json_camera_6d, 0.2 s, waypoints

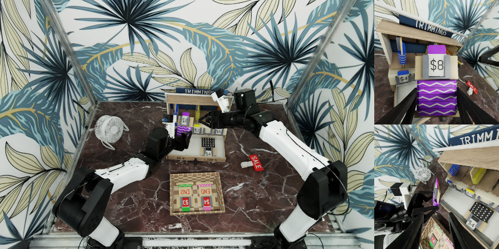R 71 -15 808, -79 3 61, 61 -1 79, 43. L -17 33 868, 54 -42 73, 83 12 -55, 66. Camera 879, 2 -62 -78
{"right": {"position": [0.071, -0.015, 0.808], "rotation": [-0.033, -0.999, 0.009, 0.609, -0.013, 0.793], "gripper": 0.043}, "left": {"position": [-0.017, 0.033, 0.868], "rotation": [-0.141, -0.902, -0.408, 0.830, 0.117, -0.545], "gripper": 0.066}}

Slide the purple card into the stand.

{"right": {"position": [0.053, -0.020, 0.813], "rotation": [-0.024, -1.000, 0.003, 0.603, -0.012, 0.797], "gripper": 0.022}, "left": {"position": [-0.017, 0.020, 0.847], "rotation": [-0.187, -0.841, -0.508, 0.784, 0.183, -0.593], "gripper": 0.055}}
